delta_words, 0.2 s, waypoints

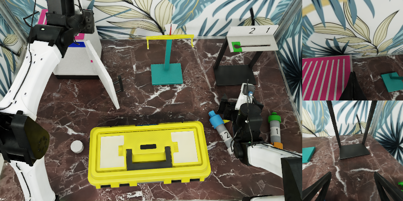R 316 753 390, 18 38 91, 98 -3 -19, 95. L -218 559 599, 8 52 85, 100 -1 -9, 0. Camera 843, 0 89 45, 100 0 0

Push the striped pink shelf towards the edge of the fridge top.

L right 4 up 1 away 1 cw 1
